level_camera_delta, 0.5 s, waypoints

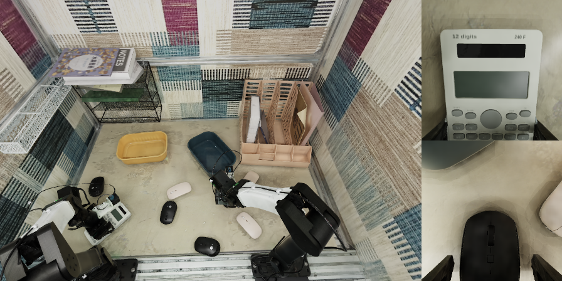R 71 843 382, 1 90 44, 100 -3 3, 77. L -430 849 268, 17 97 16, 74 -2 -67, 78. Camera 875, -1 78 63, 100 1 0

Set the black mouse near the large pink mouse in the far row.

R477455455494466499501 L497418504501500501459
